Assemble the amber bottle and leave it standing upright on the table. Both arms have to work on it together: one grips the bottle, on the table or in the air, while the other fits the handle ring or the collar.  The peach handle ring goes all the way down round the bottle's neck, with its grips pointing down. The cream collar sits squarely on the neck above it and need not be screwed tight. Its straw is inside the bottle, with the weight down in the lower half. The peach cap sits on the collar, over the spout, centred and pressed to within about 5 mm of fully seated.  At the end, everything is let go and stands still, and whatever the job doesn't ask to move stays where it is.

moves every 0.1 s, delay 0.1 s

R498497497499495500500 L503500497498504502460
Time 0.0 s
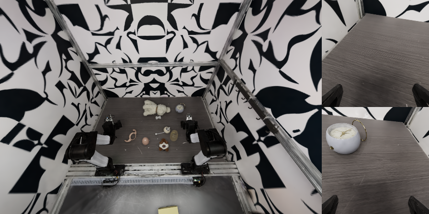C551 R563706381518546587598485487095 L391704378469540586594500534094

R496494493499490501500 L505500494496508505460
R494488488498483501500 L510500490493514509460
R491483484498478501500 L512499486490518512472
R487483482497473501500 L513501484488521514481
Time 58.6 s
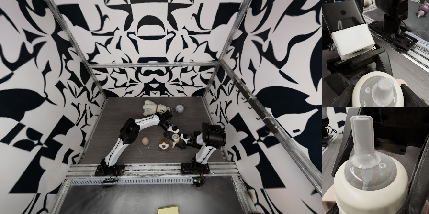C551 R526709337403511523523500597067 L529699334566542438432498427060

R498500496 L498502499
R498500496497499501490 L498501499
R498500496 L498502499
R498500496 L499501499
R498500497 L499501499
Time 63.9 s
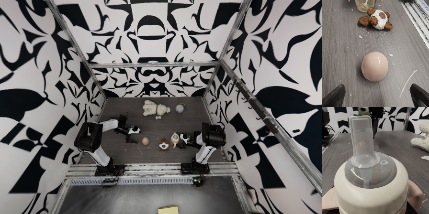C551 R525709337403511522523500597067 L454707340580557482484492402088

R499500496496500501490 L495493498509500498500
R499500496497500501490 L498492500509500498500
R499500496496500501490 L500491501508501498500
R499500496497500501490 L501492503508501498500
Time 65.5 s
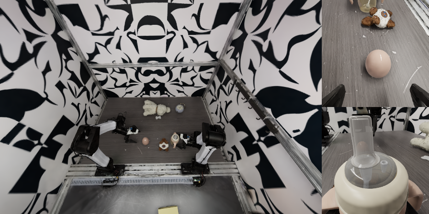C551 R525709337403511522523500597067 L453706340581558488484503401088

R499500497497500501490 L515514498496499499500
R499500496497500501490 L515514498496499499500
R499500496496500501490 L515514499497499499500
R499500496496500501490 L515513499497499499500
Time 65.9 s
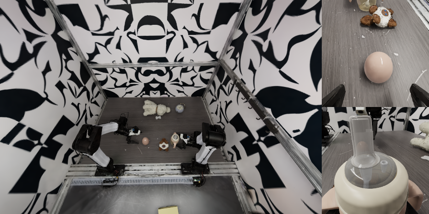C551 R525709337403511522523500597067 L457710340581558488484502401088

R499500496497500501490 L515513499
R499500497497500501490 L515513498497499500500
R499500497497500501490 L515513498
R499500496497500501490 L515513498
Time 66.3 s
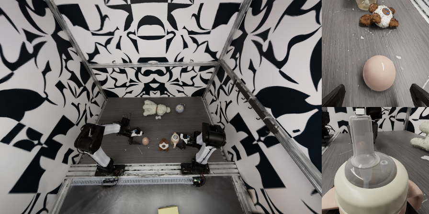C551 R525709337403511522523500597067 L460713339581557488483502401088

R499500496497500501490 L514514499
R499500496496500501490 L514514499
R499500496496500501490 L513512499
R499500496496500501490 L511511499
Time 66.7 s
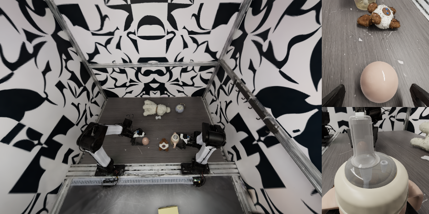C551 R525709337403511522523500597067 L464715338581556487483501401088

R499500497497500501490 L510511499
R499500497 L509511499
R499500497497500501490 L510512499
R499500496496500501490 L508511499
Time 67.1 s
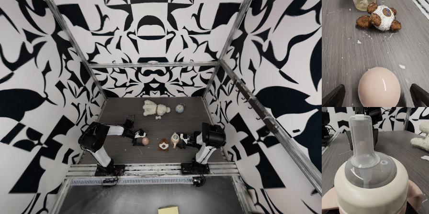C551 R525709337403511522523500597067 L467717338582556487483501401088

R499500496496500501490 L505509500
R499500496496500501490 L503508500
R499500497497500501490 L502507500
R499500497 L502508499498499502500
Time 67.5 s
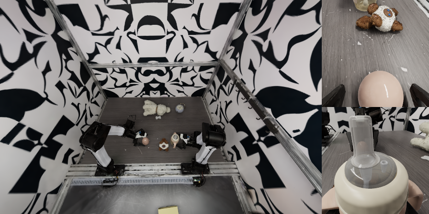C551 R525709337403511522523500597067 L467717338582555487484501401088

R499500497497500501490 L502508498498499502500
R499500496497500501490 L501507498
R499500496497500501490 L500504499
R499500496497500501490
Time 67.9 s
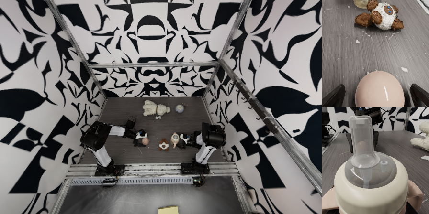C551 R525709337403511522523500597067 L468719338581557487485499401088

R499500496496500501490
R499500496496500501490
R499500496497500501490
R499500497497500501490 L500500500500501500462
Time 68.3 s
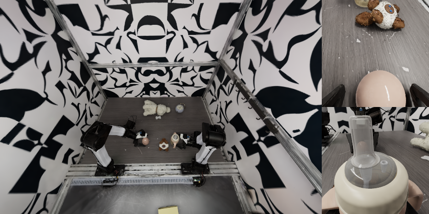C551 R525709337403511522523500597067 L468719338581557487485499401088

R499500497497500501490 L500499500500501500462
R499500497497500501490 L500499500500501500480
R499500496496500501490 L501499500500500500491
R499500496497500501490 L501499501501500500491
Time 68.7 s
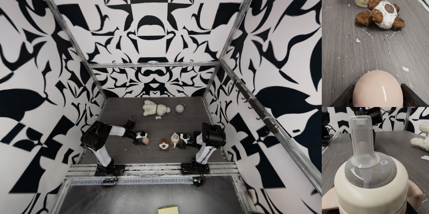C551 R525709337403511522523500597067 L468719338581557487485499401060

R499500496496500501490 L501499501501500500491
R499500496497500501490 L502487499
R499500496497500501490 L503475498
R499500497497500501490 L512454494501501501490
R499500497497500501490 L521437492
R499500496497500501490 L528429488502501501490
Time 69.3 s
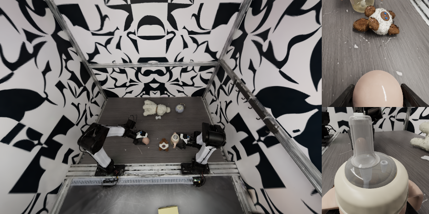C551 R525709337403511522523500597067 L473706335581557486481502402060

R499500496496500501490 L528431484
R499500496496500501490 L531439483497498504490
R499500496497500501490 L534444484496498505490
R499500497497500501490 L537458489497497505490
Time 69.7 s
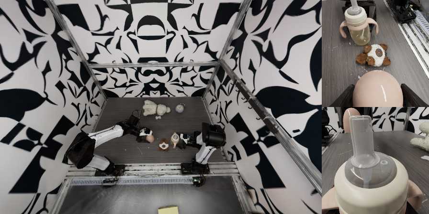C551 R525709337403511522523500597067 L483689330579558483477504403060

R499500497497500501490 L537470494498496504490
R499500496497500501490 L536480497499495503490
R499500496496500501490 L526489502499495502490
R498500496496500501490 L530493507500495501490
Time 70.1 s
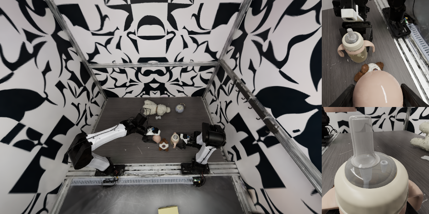C551 R525709337403511523523500597067 L496682326577561481475501403060

R499500496496500501490 L536492510501496499490
R499500496497500501490 L546490511503497498490
R499500496497500501490 L538489510504497497490
R499500497 L538486515504497495490
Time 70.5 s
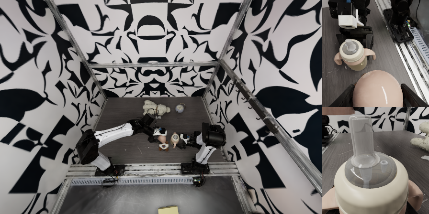C551 R525709337403511523523500597067 L506682326575563480475499403060

R499500497497500501490 L539483519503496494490
R499500496497500501490 L547481522503497494490
R499501496497500501490 L538484517503497494490
R499500496497500501490 L537485518503498494490
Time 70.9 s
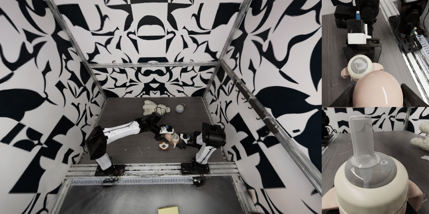C551 R525709337403511523523500597067 L517680330576562481476501403060

R499500496496500501490 L536487518503498494490
R499500496497500501490 L532487518503498494490
R499500496497500501490 L521494512502498496490
R499500496497500501490 L511499508502498496490
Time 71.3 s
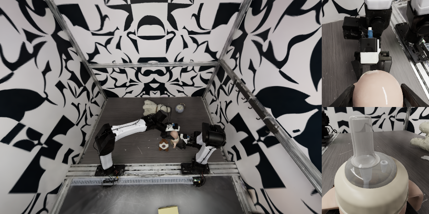C551 R525709337403511523523500597067 L525680333577561481476501403060

R499500496497500501490 L509504508502498496490
R499500496497500501490 L509509507502498496490
R498500496497500501490 L508512506502498497490
R499500496497500501490 L506514505501498497490
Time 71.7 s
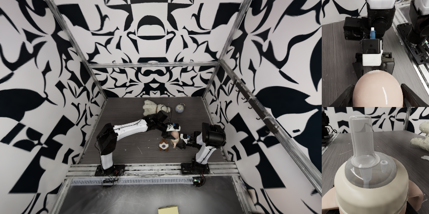C551 R525709337403511523523500597067 L526684334578560482476502403060

R499500496497500501490 L506511505502498497490
R499500496496499501490 L506508505502498497490
R499500497497499501490 L506507505502498497490
R499500497497500501490 L506507505502498497490
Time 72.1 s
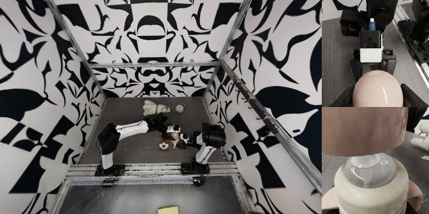C551 R525709337403511522522500597067 L527687334578560482476502403060

R498501496497500501490 L505508505502498497490
R498500496497500501490 L505507505502498497490
R499500497497500501490 L505504505502499497490
R499500497497500501490 L505501505502499497490
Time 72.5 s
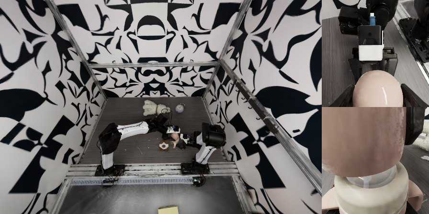C551 R525709337403511523523500597067 L527689334578560482476502403060

R499501496497500501490 L505500505502499497490
R499500497497500501490 L504499504501499497490
R499500497497500501490 L504499504501499497490
R499500496497500501490 L503499503
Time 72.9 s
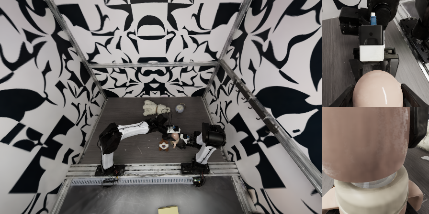C551 R525709337403511523523500597067 L528689335579559483477504403060

R499500496497500501490 L502500503
R499501496496500501490
R499500497497500501490
R499500497497500501490
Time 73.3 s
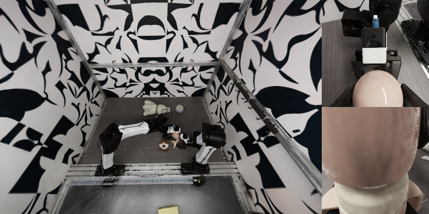C551 R525709337403511523523500597067 L528689335580558484477504403060

R499500497497500501490
R499500497497500501490
R499501496497500501490 L500501500499498503490
R499500496497500501490 L501502500498497504490
R499500497497500501490 L500505501498497504490
R499500497496500501490 L501505500499498503490
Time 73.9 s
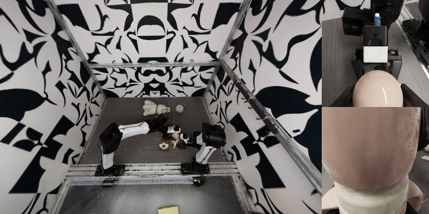C551 R525709337403511523523500597067 L528690335579559484479502402060

R499500496496500501490 L501507499500499503490
R499500497497500501490 L499509499500500503490
R499500497497500501490 L498511498499501505490
R499500497 L497515498498503506490
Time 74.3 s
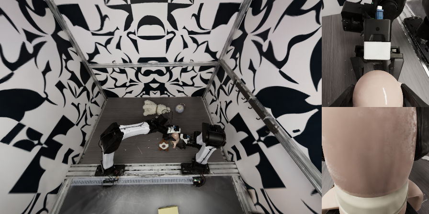C551 R525709337403511523523500597067 L528692335579560485480501402060

R499500496497500501490 L495519497498506508490
R499500496496500501490 L493523497497510510490
R499500496497499501490 L489529496497511512490
R499500497497499501490 L486536494496513514490
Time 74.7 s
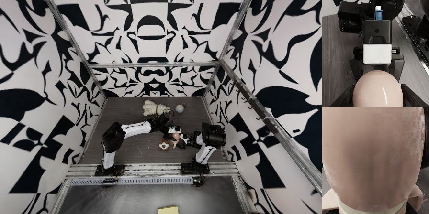C551 R525709337403511523523500597067 L530694335576562479473500404060

R499500497 L482540495496513515490
R498500497 L481540495496513515490
R498500496 L479546495497512517490
R498500497 L478551495497512519490
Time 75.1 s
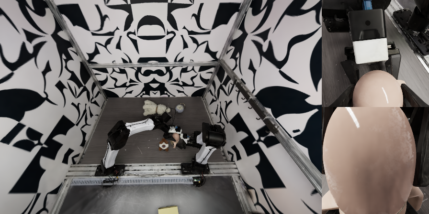C551 R526709337403511522523501597067 L529695335571562468460498408060

R498500496 L478552496498512519490
R498500497 L478554497499512520490
R498500496 L478553498501510519490
R498500496 L478553499501508519490
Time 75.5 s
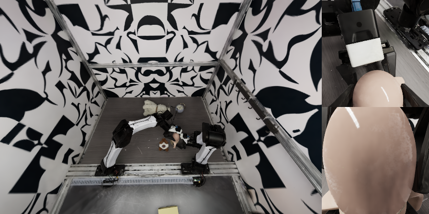C551 R526709337403511522523501597067 L529695335566562458448497414060

R498500496 L483538499502506513490
R498500497 L489523499502505507490
R498500496 L493512498501504503490
R498500497 L498501498501504499490
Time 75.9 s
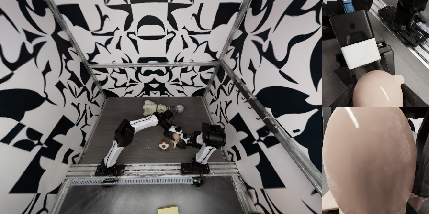C551 R526709337403511522523501597067 L529695335564562456443499418060

R498500497 L498502498
R498500497 L497503497
R498500497 L497503498
R498500497 L497503498
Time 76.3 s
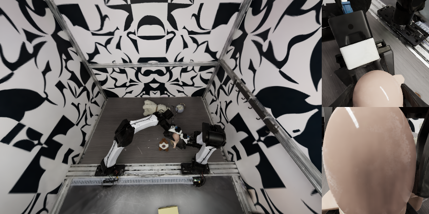C551 R526709337403511522523501597067 L529695335564562455443500418060

R498500497 L497503498
R498500497 L497503498
R498500497 L497503498
R498500497 L497503499
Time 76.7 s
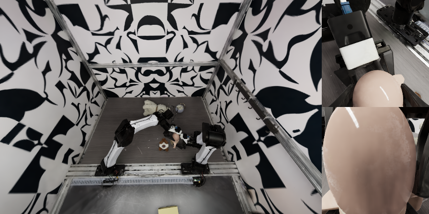C551 R526709337403511522523500597067 L529695335564562455442501419060

R499500497 L497503499
R498500497 L498503499
R498500497 L498503499
R499500497 L499503499
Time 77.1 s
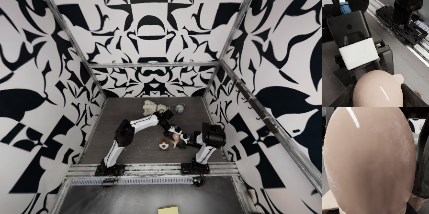C551 R525709337403511522522500597067 L529695335564562454441501419060

R499500498 L498503500
R499500498 L499503500
R499500498497500501490 L499503500
R499500498497500501490 L499502500
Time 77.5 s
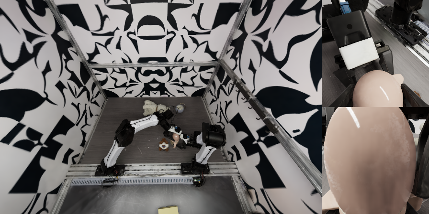C551 R525709337403511522522499597067 L529695335563562454441501419060

R499500498497500501490 L499503500
R499500498497500501490 L499502500
R499500498 L499502500
R499500498 L499502500
R499500498 L499502500
R499500498 L499502500
R499500498 L499502500
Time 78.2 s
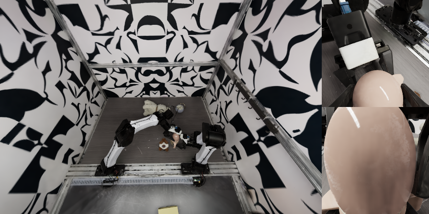C551 R525709337403511522522499597067 L529695335563562454441501419060

R499500498 L499502500
R499500498 L499502500
R499500498497500501514 L499502500
R499500498497500501512 L499502500
R499499498497500501508 L499502500
R499493501501499504500 L499502500
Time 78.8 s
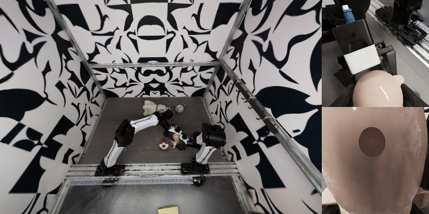C551 R525712336404516522523504597078 L529695335563562454441501419060

R499491502503499504500 L499502500
R499491502503499504500 L499502500
R499492502503499504500 L499502501
R499492502503499504500 L499502501
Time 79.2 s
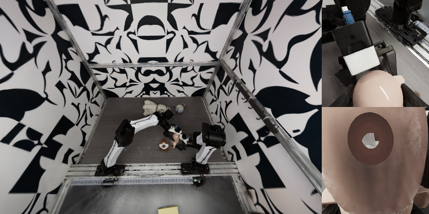C551 R525712336404515522523504597078 L529695335563562454441501419060

R502493501503500503500 L499502501
R505494501502502501500 L500502500
R508497500501504498500 L500502500
R510498499501505497500 L500502501
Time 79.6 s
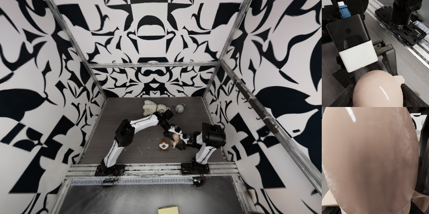C551 R526709336403512523524504597078 L529695334563562454441500419060

R512499498501505496500 L499502501
R512501498500505495500 L500502501
R513502497500506493500 L501500500500500499490
R513502495500506492500 L502497501501500498490
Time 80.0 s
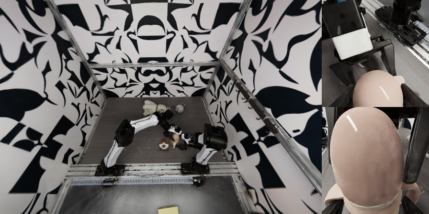C551 R529708336405513529529503596078 L529695334563562454441500419060

R513502495499505491500 L502497501501500498525
R512503494497504491500 L502498501501500499525
R511502494496503490500 L502496500500500498517
R511501494496502490500 L504489499500501495500
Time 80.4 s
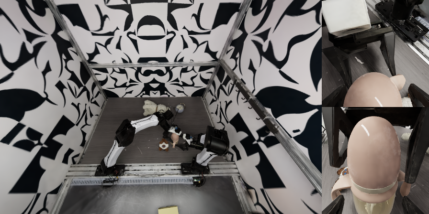C551 R532706335407517533534503594078 L527699335560566455442497419084

R511500494496502490500 L503478501500502493500
R512499494495502490500 L500473504500502492500
R512497492495501489500 L495466507500502492500
R512496492494501488500 L492458512501502491500
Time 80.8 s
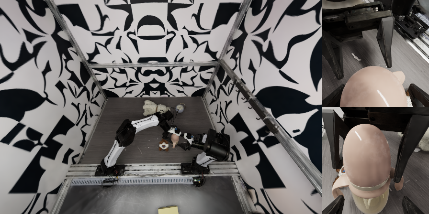C551 R536704335410525536537501593078 L525700335558567454442495419084

R513495491493501488500 L489448515501502490500
R513495489492501488500 L488442514501502490500
R510498490493501491500 L493448507501502490500
R510498489493501491500 L494449503501503490500
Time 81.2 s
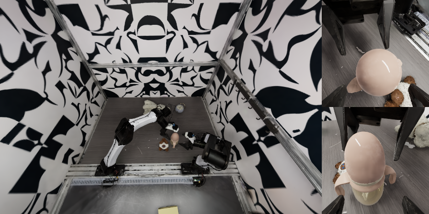C551 R539700335413532537539500592078 L521694341559568456443496418084

R510498490493500491500 L494450500500503490500
R511497492494501490500 L495446502501503489500
R509499493494500491500 L497450503501503489500
R505502492495500494500 L497454502501502489500
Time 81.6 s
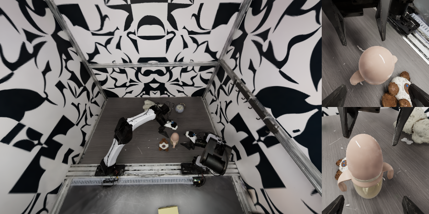C551 R541698334416538538541500591078 L519689342558568455443495418084

R504504493495499496500 L498457500501503489500
R504505494496500496500 L498461499500502490500
R504504496497499496500 L499459501501502489500
R504504496497500496500 L500460501501502489500
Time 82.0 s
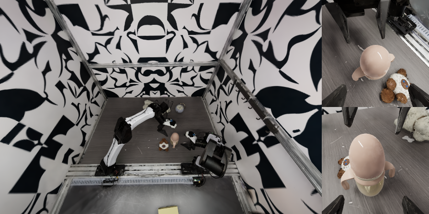C551 R542699333416541536541502591078 L517685343558568455442495418084

R504503497498499497500 L500460501501502489500
R502503498 L501461501501502489500
R501501499 L502465499500502490500
L503469498500502490500
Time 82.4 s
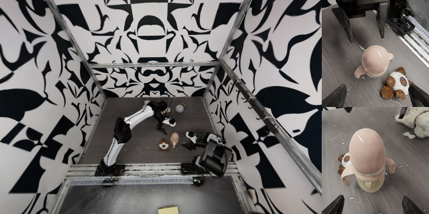C551 R542699332417543536540502591078 L516682344558568455442496418084

L504473498500502490500
L504475498500502490500
L504475498500502490500
L504475498500502490500
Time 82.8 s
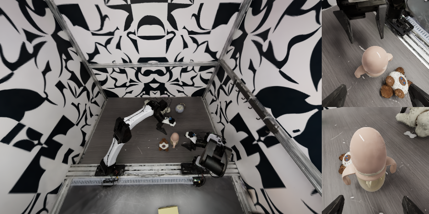C551 R542699332417543535540503592078 L516681344559567454442496419084

L504476499500501491500
L504479499500501492500
L502483499501500494500
L501487499502500496500
